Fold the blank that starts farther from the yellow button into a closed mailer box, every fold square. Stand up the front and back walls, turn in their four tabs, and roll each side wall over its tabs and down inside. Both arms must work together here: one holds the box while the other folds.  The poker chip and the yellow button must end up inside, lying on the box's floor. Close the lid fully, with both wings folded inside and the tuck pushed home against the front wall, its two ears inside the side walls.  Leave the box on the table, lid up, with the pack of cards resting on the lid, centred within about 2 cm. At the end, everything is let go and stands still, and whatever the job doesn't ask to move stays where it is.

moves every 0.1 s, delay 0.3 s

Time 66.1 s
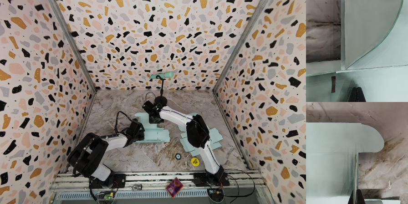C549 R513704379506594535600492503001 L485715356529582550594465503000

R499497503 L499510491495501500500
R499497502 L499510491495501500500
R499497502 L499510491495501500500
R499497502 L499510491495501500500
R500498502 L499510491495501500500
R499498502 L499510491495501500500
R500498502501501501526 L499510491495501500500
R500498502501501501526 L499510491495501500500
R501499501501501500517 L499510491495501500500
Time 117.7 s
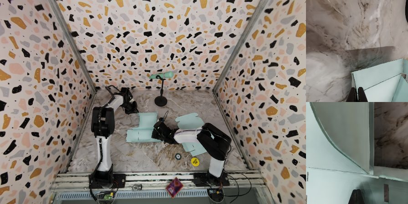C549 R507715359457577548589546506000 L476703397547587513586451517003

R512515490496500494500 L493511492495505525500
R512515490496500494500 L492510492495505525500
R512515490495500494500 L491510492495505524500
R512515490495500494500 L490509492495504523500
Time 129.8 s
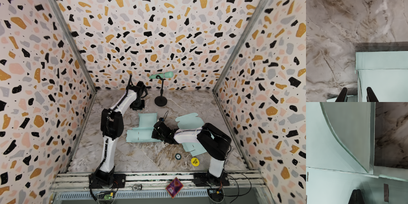C549 R507715359457577548589546506000 L477689394502598518600497506023

R512515490495500494500 L477509488495502490500
R512515490495500494500 L486514486496503490500
R512515490495500494500 L491512489498504489500
R512515490495500494500 L497514484499504489500
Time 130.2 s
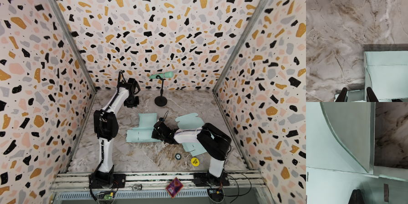C549 R507715359457577548589546506000 L467686393510598516599489509023

R512515490495500494500 L500516480499503490500
R512514490496500494500 L504518476498503491500
R512515490495500494500 L507519477499503491500
R512515490495500494500 L508521480500503492500
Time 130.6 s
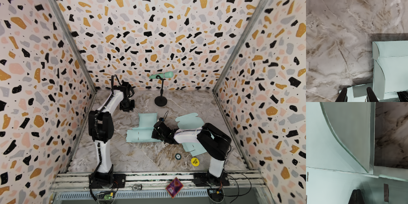C549 R507715359457577548589546506000 L464691386518598511598481509023

R512515490495500494500 L508520482500502493500
R512515490495500494500 L508517487501501494500
R512515490495500494500 L507511494502501495500
R512515490495500494500 L507509495501501496477
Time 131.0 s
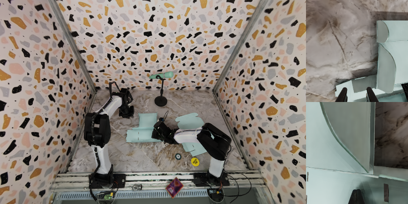C549 R507715359457577548589546506000 L466698377524597507597476507023

R512515490495500494500 L507509495501501496477
R512515490495500494500 L506510492500501496492
R512515490495500494500 L506510491499501497500
R512515490495500494500 L506508492500501497500
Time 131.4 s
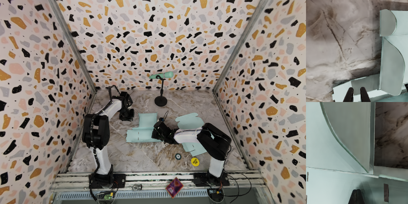C549 R507715359457577548589546506000 L466701375525596507596474507000

R512515490495500494500 L507508492500501497500
R512515490495500494500 L507509491499501497500
R512515490495500494500 L507508492499500497500
R512515490496500494500 L507506494499500497500
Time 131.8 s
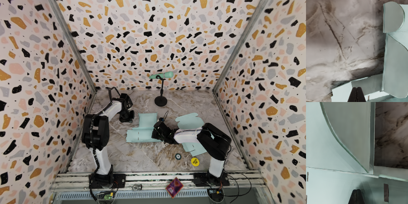C549 R507715359457577548589546506000 L466703373526596507596474507000

R512515490495500494500 L506504495499500497500
R512515490495500494500 L506503496500500497500
R512515490495500494500 L505503496
R512515490495500494500 L505503496
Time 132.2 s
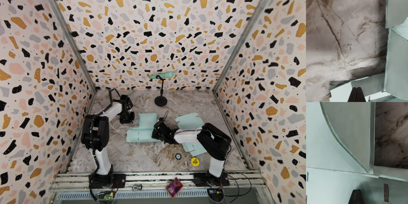C549 R507715359457577548589546506000 L467704372526596507596473506000

R512515490495500494500 L504502497
R512515490495500494500 L503501498
R512515490495500494500 L502501499
R512515490495500494500 L500501499
